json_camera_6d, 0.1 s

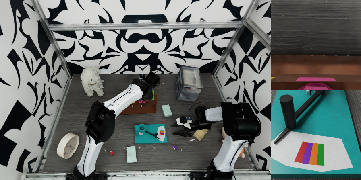R 226 233 903, -91 28 31, -3 -78 63, 45. L 42 34 931, -3 15 99, 100 -4 3, 52. Camera 889, 0 -63 -78
{"right": {"position": [0.226, 0.233, 0.903], "rotation": [-0.417, -0.561, -0.715, -0.029, -0.778, 0.627], "gripper": 0.045}, "left": {"position": [0.042, 0.034, 0.931], "rotation": [-0.048, -0.988, 0.148, 0.998, -0.043, 0.035], "gripper": 0.052}}

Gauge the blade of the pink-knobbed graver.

{"right": {"position": [0.226, 0.233, 0.903], "rotation": [-0.416, -0.561, -0.715, -0.029, -0.778, 0.628], "gripper": 0.046}, "left": {"position": [0.042, 0.035, 0.934], "rotation": [-0.044, -0.987, 0.153, 0.999, -0.039, 0.035], "gripper": 0.053}}
